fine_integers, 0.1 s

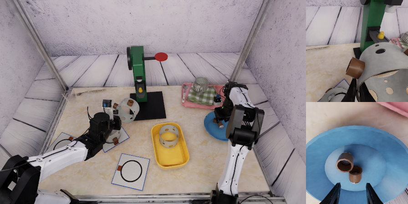R 418 -429 59, -1 0 -100, 17 -99 0, 39. L 388 137 198, 93 -18 -31, -18 -98 3, 4. Camera -133 -49 875, 65 0 -76, -2 -100 -2
41810,-42888,5891,31271,2672,-207,3928,38843,13668,19771,24355,-1892,17602,372

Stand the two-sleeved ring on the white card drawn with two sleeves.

41797,-42881,5910,31274,2672,-217,3996,36768,17331,18867,25519,-7348,14530,0
